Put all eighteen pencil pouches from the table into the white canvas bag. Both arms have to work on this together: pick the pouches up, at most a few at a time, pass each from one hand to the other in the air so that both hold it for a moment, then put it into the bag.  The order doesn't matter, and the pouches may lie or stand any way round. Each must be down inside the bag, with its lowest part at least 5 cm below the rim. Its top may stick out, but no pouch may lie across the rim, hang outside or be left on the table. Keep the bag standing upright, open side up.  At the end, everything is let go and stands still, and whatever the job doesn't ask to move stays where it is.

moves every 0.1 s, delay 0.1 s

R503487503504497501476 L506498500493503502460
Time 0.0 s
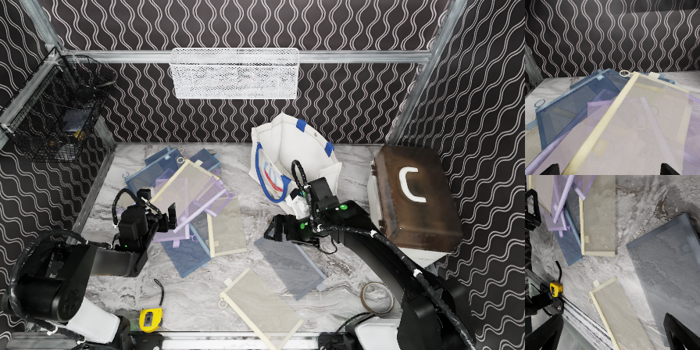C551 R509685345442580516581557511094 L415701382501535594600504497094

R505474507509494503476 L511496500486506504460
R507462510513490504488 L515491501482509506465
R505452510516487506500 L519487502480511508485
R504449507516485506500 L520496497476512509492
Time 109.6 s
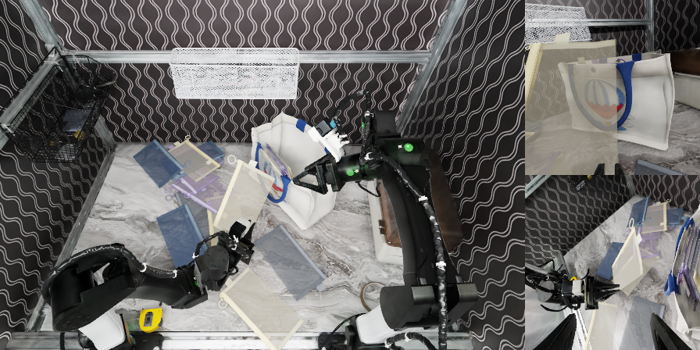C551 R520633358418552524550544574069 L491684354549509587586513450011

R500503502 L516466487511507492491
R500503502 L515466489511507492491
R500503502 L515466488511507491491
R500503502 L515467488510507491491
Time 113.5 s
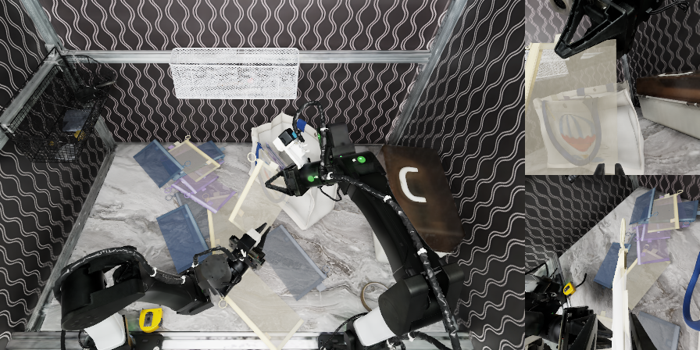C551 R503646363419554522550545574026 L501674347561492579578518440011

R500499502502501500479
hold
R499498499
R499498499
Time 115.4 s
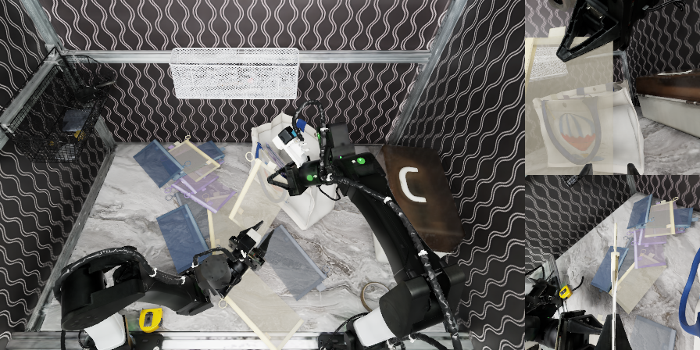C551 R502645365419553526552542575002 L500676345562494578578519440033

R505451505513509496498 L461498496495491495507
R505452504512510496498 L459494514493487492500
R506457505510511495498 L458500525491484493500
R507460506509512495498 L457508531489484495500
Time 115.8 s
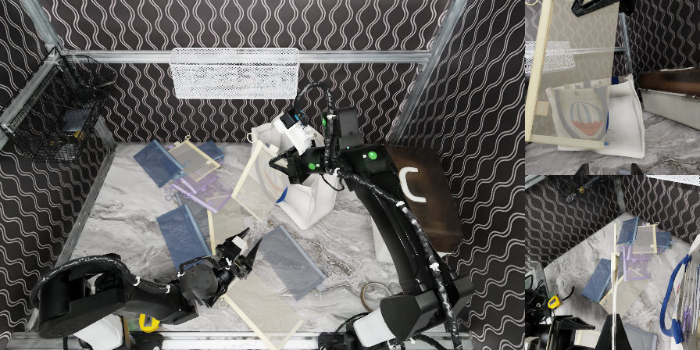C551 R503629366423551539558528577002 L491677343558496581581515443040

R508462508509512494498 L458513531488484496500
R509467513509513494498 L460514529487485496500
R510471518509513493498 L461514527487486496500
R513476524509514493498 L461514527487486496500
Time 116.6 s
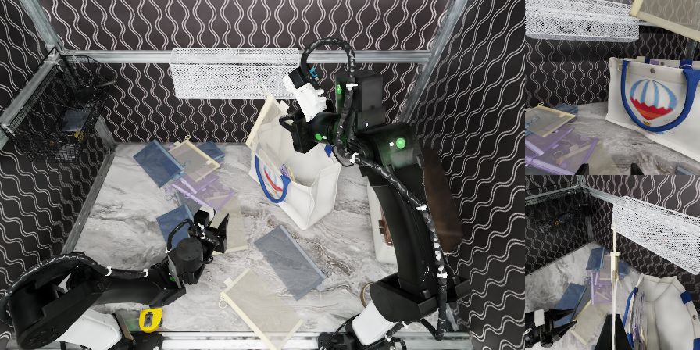C551 R509603372437540567573501568002 L467683362530512595595498470040

R528503543505509494498 L468506527489488495500
R527507542505507495498 L468506527489488495500
R525505542507506496498 L468506527489488495500
R525502542509505497498 L467506526489488494500
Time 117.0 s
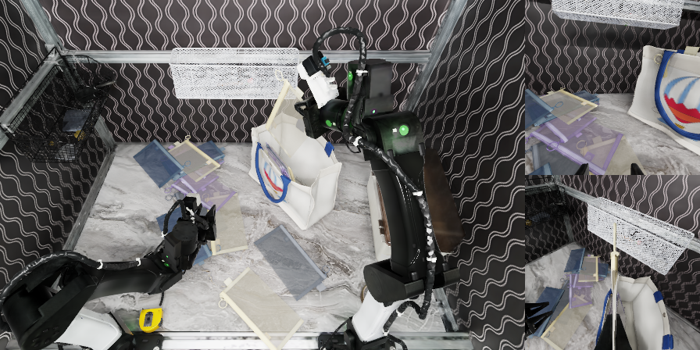C551 R518603383446540574579493561002 L456686371517522596598492484040

R523501543509504497498 L467508526489488495500
R513503534506501498498 L468510526488488495500
R504503524504500499498 L468513526487488496500
R499499513503499500498 L468515525487488496500
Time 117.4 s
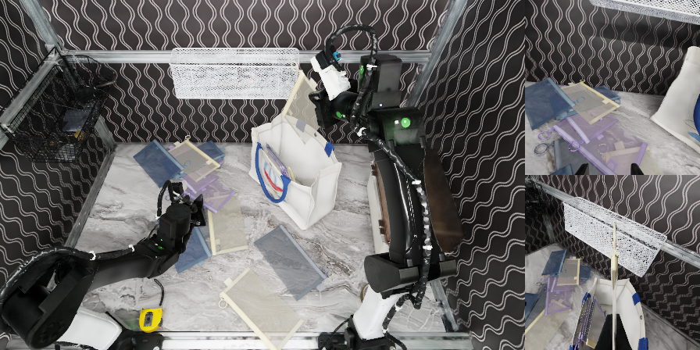C551 R526604393452537580582487555002 L445687381505530595599485499040

R498495507503499501498 L467516525487487496500
R498495506503499501498 L467516524487487496500
R498496506 L467516525486487496500
R498497506 L466516524486487496500
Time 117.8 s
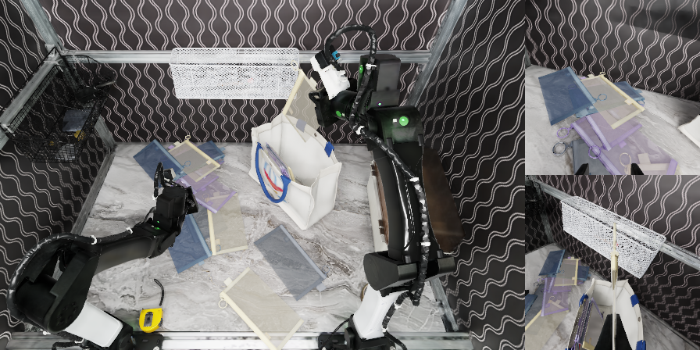C551 R526604394452536580582485556002 L435690390494541591597482515040

R499499505 L465516524486487496500
R500501504 L465518522487487496500
R500501502 L466519521487488497500
L466520521488489497500
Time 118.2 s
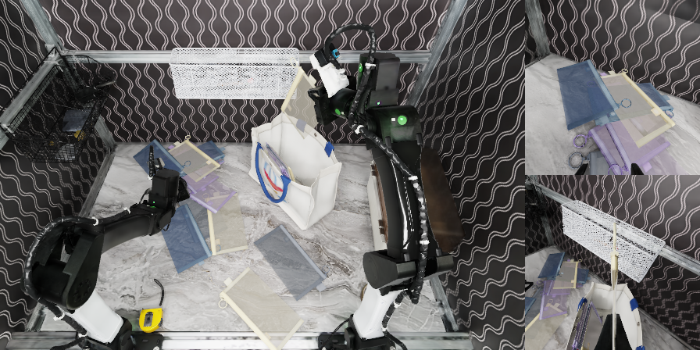C551 R525603396451535580581485556002 L425693399484551584593480530040

L466519522488489497500
L466518522488489497500
L466518521488488497500
L467519520488488497500
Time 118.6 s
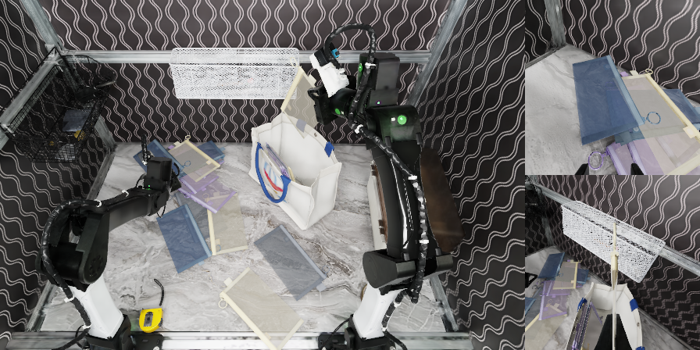C551 R525603396451534580581485556002 L414698408477560577588480542040

L466521519488488497500
L476517510490491498500
L477516508490492498500
L479514507490493498500
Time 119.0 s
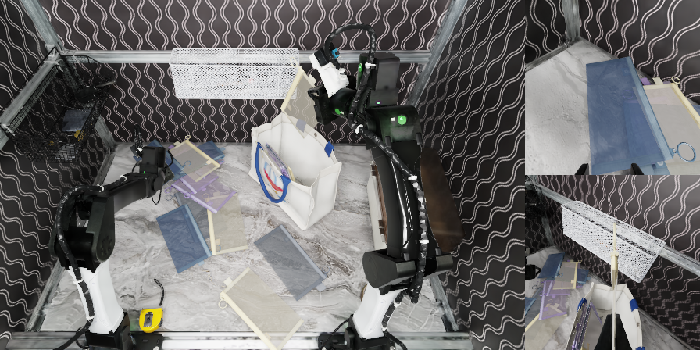C551 R525603396451534580581485556002 L406702416471567569583482553040

L478513511492492498500
L482512505493493499500
L484513500493494499500
L487511500493495499500
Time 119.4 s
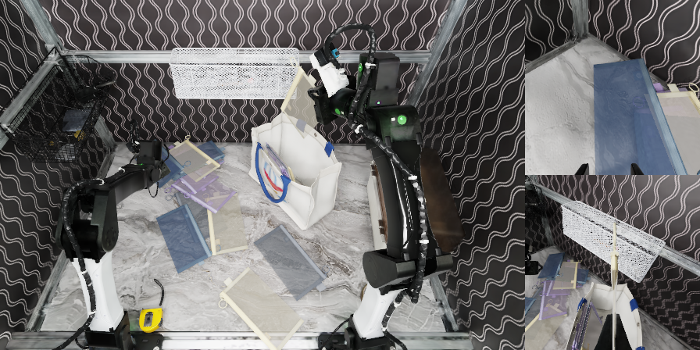C551 R525603396451534580581485556002 L401704420469571563579482558040

L486509503494495500500
L485509503494495500500
L486509502494495500500
L487509501495495500500
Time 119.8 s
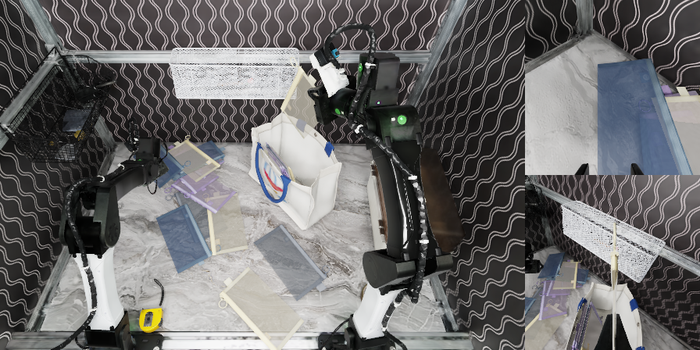C551 R525603396451534580581485556002 L398706422468573560577484561040

L488509500495496500500
L488509500495496500500
L490508499495496500500
L491506498496497500500
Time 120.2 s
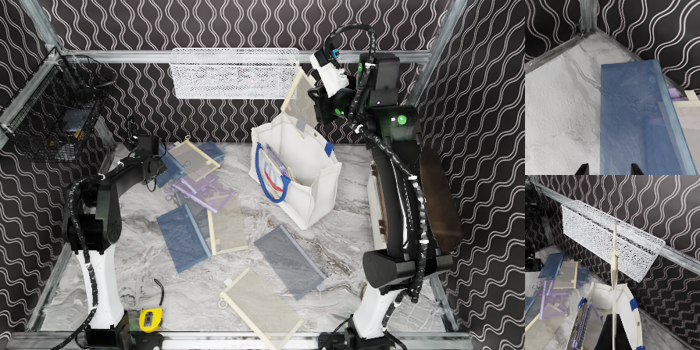C551 R525603396451535580581485556002 L396707424467575558576484564040

L493506496497498501500
L494505496497498501500
L494505496497498501500
L494505497497498501500
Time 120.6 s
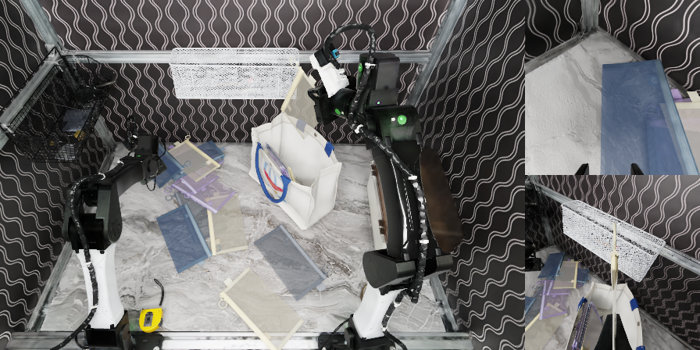C551 R525603396451535580581485556002 L396707424467575557575485564040

L494504497498498501500
L495503498
L497501499
hold
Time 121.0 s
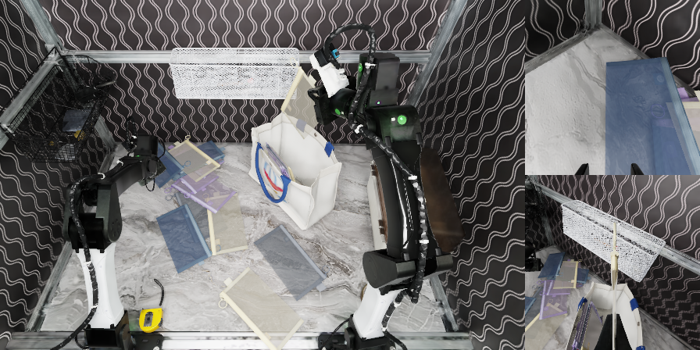C551 R525603396451535580581485556002 L395708423466576555575486565040

hold
hold
hold
hold
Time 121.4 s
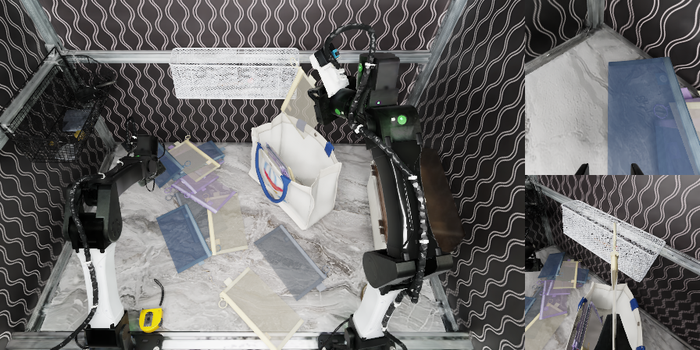C551 R525603396451535580581485556002 L394709423465576554574487566040

hold
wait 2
R498514504497500499498 L501510501507498499500
R495527507495500497498 L501522501514496498500
R493539511493501496499 L499531503513497498500
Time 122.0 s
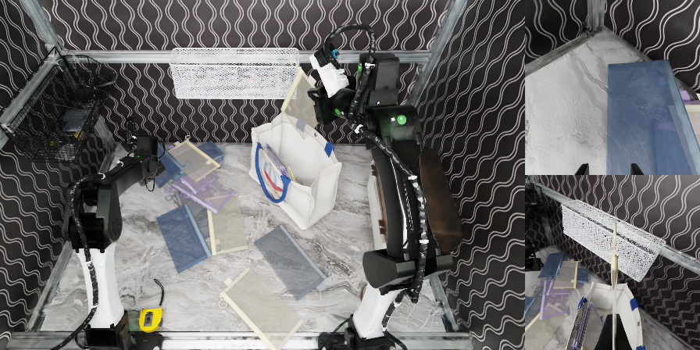C551 R525605396452536580582486556002 L394710423465575556573485566040

R491542511494501496498 L497528509510498499500
R490536509496500496499 L498513518510499499500
R490530508498500496499 L498510515508500500500
R491525508499500496499 L499513508505500499500
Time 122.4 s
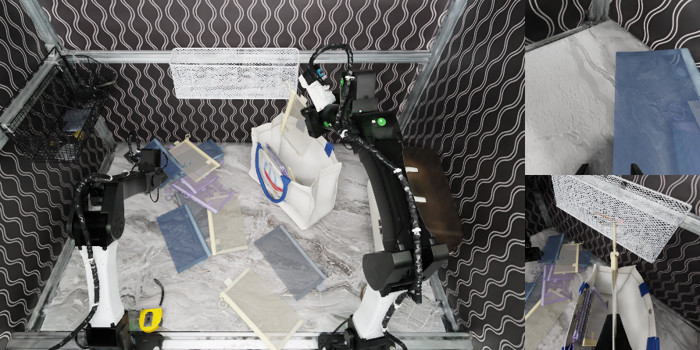C551 R523622400454548575582490557002 L394719424464571560572480567040

R490528508499500495499 L499519504
R491532509498500495499 L499524501
R491536510497500494499 L500529498497501499500
R491538511496500494498 L501529494495501498500
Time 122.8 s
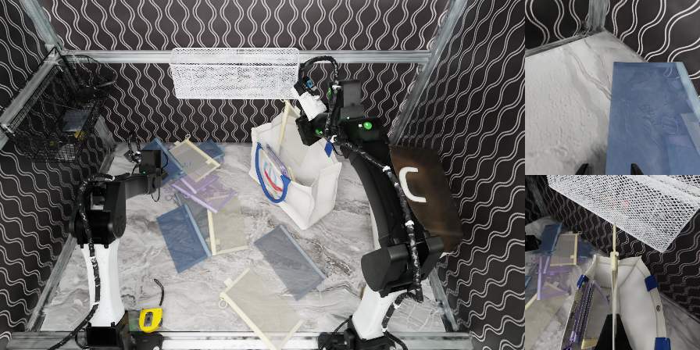C551 R521632402457554572582489557002 L393719428462566565571475566040

R490541512496500494499 L502530491494502498500
R490547514494500494499 L502530488492502498461
R490553514493500494498 L503530487492502498461
R491553513493500494499 L503528487492503498483
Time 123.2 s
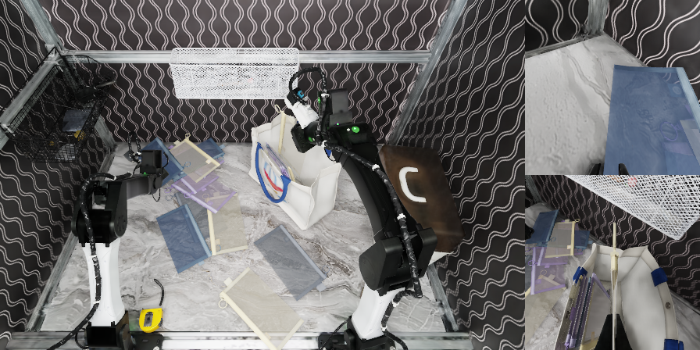C551 R519642404460559570582488556002 L392719429461564567570474566014

R492552511493500494499 L503528486491503498491
R492547510494500494498 L503513486491503498491
R492545509494500495498 L503498485491502499491
R492542508495500495499 L504484483492502499491
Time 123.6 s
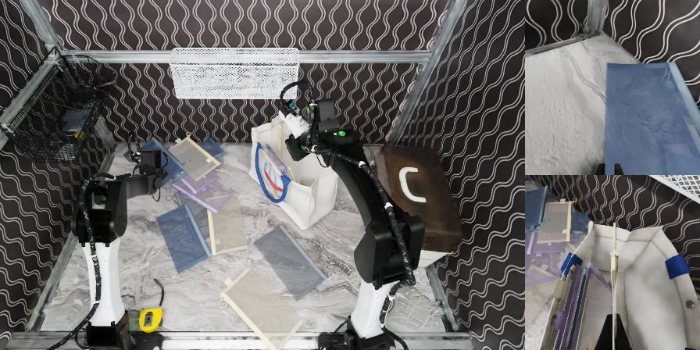C551 R518655407464567565582488556002 L392719430462564567570473566010

R492541507495499496499 L506471480492502499491
R494531505496499497524 L510461475493502499491
R495522504498499498524 L515453472496501499491
R495515502499499498517 L521450471503505501491
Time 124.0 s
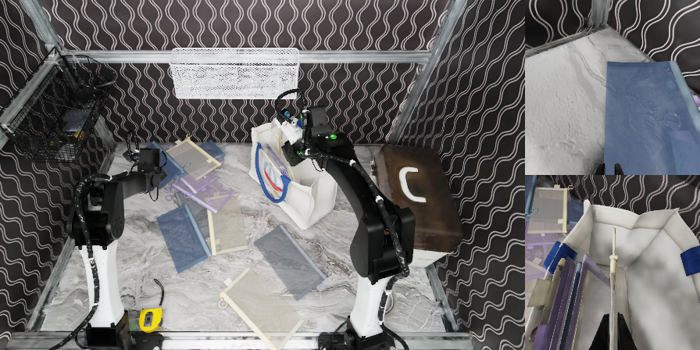C551 R517664408467570563582488556016 L393717424463570561571479567010

R495512501 L527446474510509503491
R498501492500498501500 L531444478518513504491
R502489485502497504500 L533439487524516505491
R505475478504497506500 L533435493528517505491
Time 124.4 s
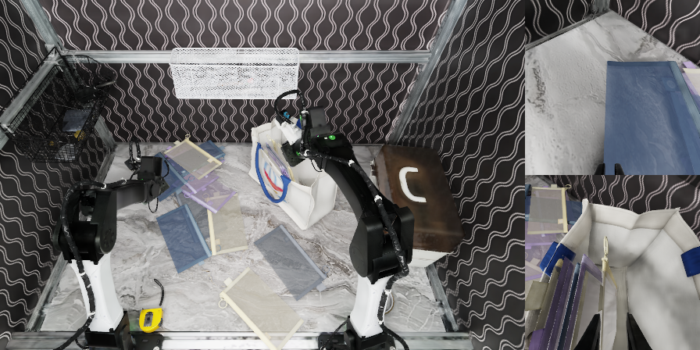C551 R517665408467571563582488556025 L399715408467574559577484562010

R507456474508496509500 L533431498531518505491
R506448470510496512540 L534428499532518505491
R503462477507497510540 L525433508529513503491
R500472475504496510526 L526433506529513503491
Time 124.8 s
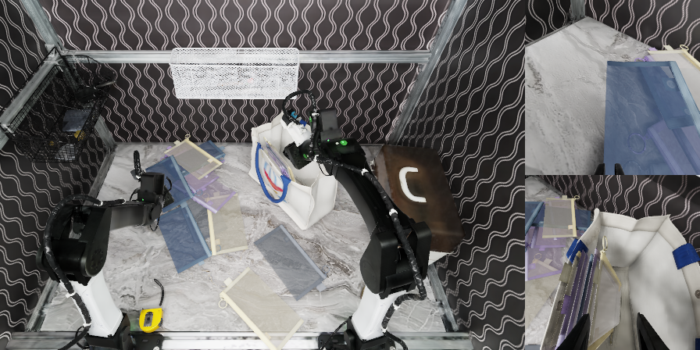C551 R519656401462565566581490557054 L408712399476566572587482546010

R497482470498495512506 L528433502529514503491
R497487460493493515500 L533434491529516503491
R497485453491492517500 L537431490530518503491
R495486448490492518500 L537429491532518503491
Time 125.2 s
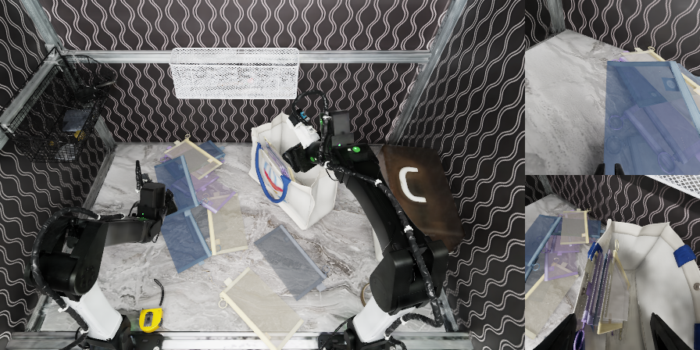C551 R520650393454560565580497560069 L415708393485557581593481531010

R492490446488491518500 L536430490532518503491
R491494445487491518500 L536431487532518503491
R491495446486490518500 L537430486532518502491
R492496445486491518500 L537429485532518501491
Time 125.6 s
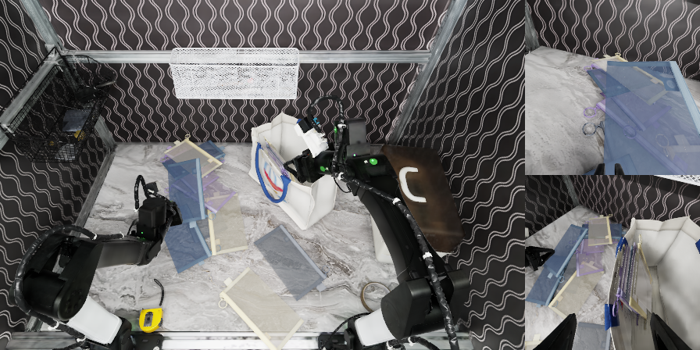C551 R519646380441557557575514564069 L424703384498545589598483510010

R492494445486490518500 L537429484532518501491
R492494444487490518500 L536430482531517501491
R492493445487490518500 L536432479531517500491
R492494445486490518500 L535433478531517500491
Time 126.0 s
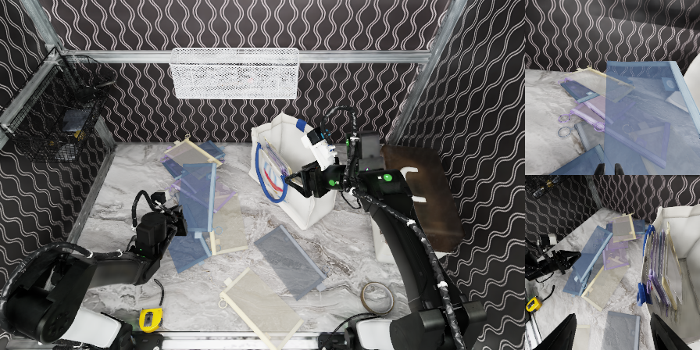C551 R518644365429552547567531567069 L434697376514533593599488490010

R492493445486490518500 L534434476530518499491
R492493445486490518500 L534434475530518499491
R492494444485490518500 L535433473530518499491
R492493445485490518500 L535434472530518499491
